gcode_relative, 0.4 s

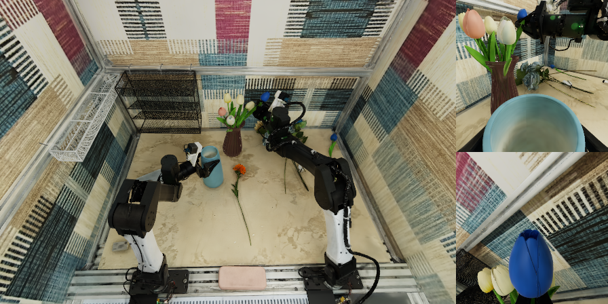R 625 -85 300, 97 24 5, 22 -73 -65, 4. L 423 125 189, 57 -82 0, -82 -57 1, 77. Camera -115 65 884, 62 -1 -78, -2 -100 0

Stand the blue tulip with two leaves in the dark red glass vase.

T1 G91 G1 X0.4 Y-0.1 Z-0.3 A0.0 B0.0 C0.0 S0.0
T2 G91 G1 X0.0 Y0.0 Z0.0 A0.0 B0.0 C0.0 S35.0
